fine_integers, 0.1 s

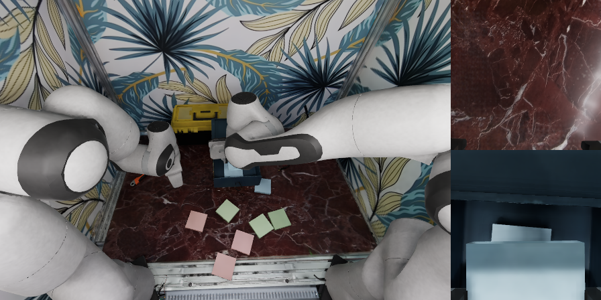R 385 8 254, 0 1 -100, 12 -99 -1, 72. L 409 271 125, 0 0 -100, -92 -38 0, 78. Camera -67 64 872, 63 -2 -78, -1 -100 1
38461,808,25387,-31283,-1811,36,7194,40888,27139,12503,-26084,17475,-32,7757

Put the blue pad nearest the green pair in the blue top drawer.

39529,1442,20974,-31444,-714,9,6950,40900,27137,12508,-26101,17445,-39,7789
